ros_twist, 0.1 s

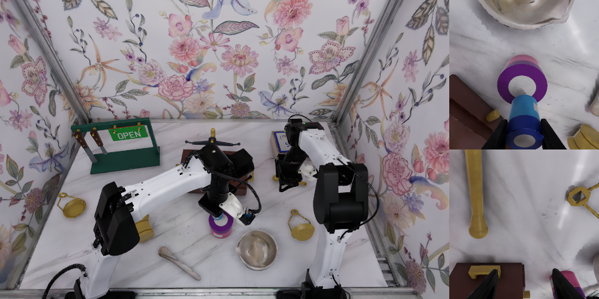R 359 -249 88, -6 21 -98, -100 -3 5, 57. L 232 -38 132, 1 -1 -100, -80 60 -2, 35. Camera -144 -53 865, 64 0 -77, -1 -100 0

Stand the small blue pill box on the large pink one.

right_twist: {linear: {x: 0.044, y: -0.080, z: -0.031}, angular: {x: -0.15, y: -0.01, z: -0.24}}
right_gripper: {position: 0.051}
left_twist: {linear: {x: 0.000, y: 0.000, z: 0.000}, angular: {x: 0.00, y: 0.00, z: 0.00}}
left_gripper: {position: 0.032}
